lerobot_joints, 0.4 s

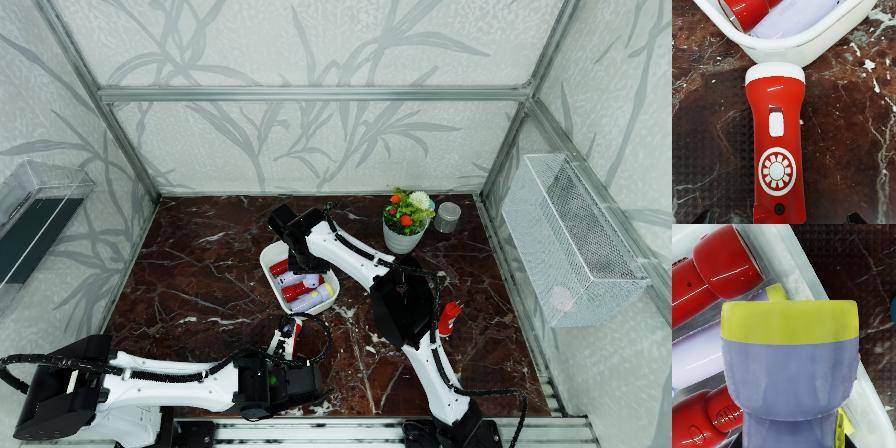R joints 44 129 117 -67 13 43, 374 1 110, 28 -3 -96, -1 -100 3, 36. L joints -79 85 46 -39 -42 -62, 155 60 88, 68 -3 -73, -18 -98 -13, 60. Camera -119 -62 880, 64 0 -77, 0 -100 -1
{"right_j1.pos": 43.6, "right_j2.pos": 128.9, "right_j3.pos": 116.7, "right_j4.pos": -67.4, "right_j5.pos": 12.8, "right_j6.pos": 43.0, "right_grip.pos": 39, "left_j1.pos": -79.2, "left_j2.pos": 85.4, "left_j3.pos": 46.0, "left_j4.pos": -38.7, "left_j5.pos": -41.9, "left_j6.pos": -62.5, "left_grip.pos": 65}

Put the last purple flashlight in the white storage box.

{"right_j1.pos": 43.9, "right_j2.pos": 130.2, "right_j3.pos": 117.4, "right_j4.pos": -58.9, "right_j5.pos": 7.3, "right_j6.pos": 20.0, "right_grip.pos": 0, "left_j1.pos": -79.4, "left_j2.pos": 86.6, "left_j3.pos": 46.3, "left_j4.pos": -39.5, "left_j5.pos": -43.6, "left_j6.pos": -62.7, "left_grip.pos": 65}
